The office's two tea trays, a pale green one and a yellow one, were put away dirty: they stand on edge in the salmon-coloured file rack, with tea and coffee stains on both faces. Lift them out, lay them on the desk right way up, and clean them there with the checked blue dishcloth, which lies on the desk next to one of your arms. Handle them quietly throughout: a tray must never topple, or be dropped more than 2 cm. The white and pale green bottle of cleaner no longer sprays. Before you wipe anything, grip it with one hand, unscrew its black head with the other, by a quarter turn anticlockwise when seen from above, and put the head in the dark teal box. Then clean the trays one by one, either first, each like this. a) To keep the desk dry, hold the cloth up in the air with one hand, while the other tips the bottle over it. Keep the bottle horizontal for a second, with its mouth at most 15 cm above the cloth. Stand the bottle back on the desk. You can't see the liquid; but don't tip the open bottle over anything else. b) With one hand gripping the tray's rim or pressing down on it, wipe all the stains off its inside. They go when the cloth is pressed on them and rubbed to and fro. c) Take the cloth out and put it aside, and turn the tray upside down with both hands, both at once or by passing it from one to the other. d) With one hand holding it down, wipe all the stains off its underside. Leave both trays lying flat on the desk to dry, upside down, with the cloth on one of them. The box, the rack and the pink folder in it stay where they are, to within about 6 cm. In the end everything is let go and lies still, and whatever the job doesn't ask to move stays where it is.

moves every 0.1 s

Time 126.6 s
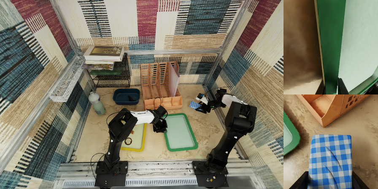C548 R608702395444574536554499584059 L539717349550586489587451508023

R500530503 L503496499501499497515
R498542498 L506492499501499494500
R497542495 L507490498502499489500
R497536496498500501490 L506490497502499486500
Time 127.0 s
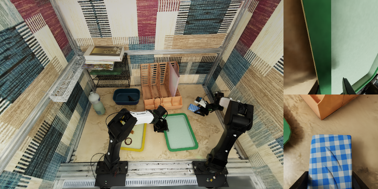C548 R607713395443574536554500584059 L540716348555583490584446507031

R498521499 L504492497502500483500
R498511500 L505492500503500481500
R497507497 L505492503503500479500
R497506496 L505491505504499479500
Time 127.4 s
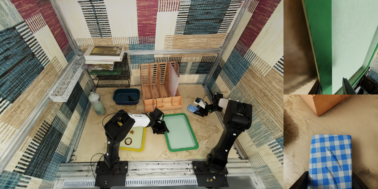C548 R608715396444574537554499584059 L541715346567573489574433507031

R496506494499500501533 L505490505504499479500
R496506494498500501533 L505490505504499479500
R496505495498500501529 L505491504504499480500
R497502498 L504493504504499481500
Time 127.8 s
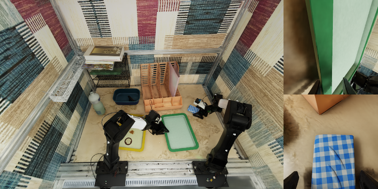C548 R608717395444574536554500584091 L541715347579561491562422506031

R497486497 L505495504503499484500
R497471495498500502500 L505498504502499487500
R498461496498500501500 L505502503501499491500
R496447499497503502500 L505507502501499494500
